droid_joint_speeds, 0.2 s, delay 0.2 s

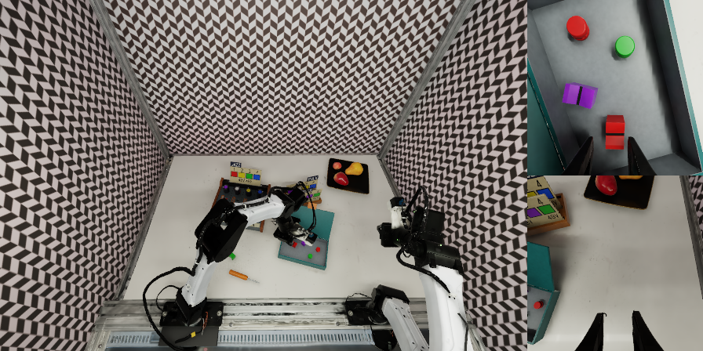R joints -18 40 44 -53 -12 -14, 215 -334 187, 65 0 -76, 0 -100 0, 24. L joints -47 121 89 -52 18 73, 243 -42 36, -18 -29 -94, -84 54 0, 30. Camera -123 71 879, 64 0 -77, -1 -100 0

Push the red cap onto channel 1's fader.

[0.00, 0.00, 0.00, 0.00, 0.00, 0.00, 0.73, 0.01, 0.00, 0.00, 0.00, 0.00, 0.00, 0.67]
